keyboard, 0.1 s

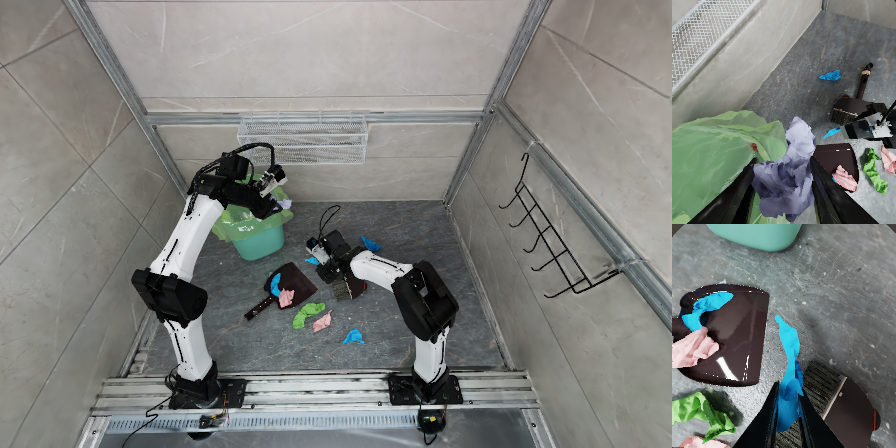R -42 831 483, -40 84 36, 67 -1 75, 16. L -194 602 585, 44 75 50, 61 15 -77, 53. Camera 902, 0 77 64, 100 0 0

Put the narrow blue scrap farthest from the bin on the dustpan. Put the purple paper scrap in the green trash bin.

R> a12 f2 s7 q1 x2 L> a12 w7 q1 x2
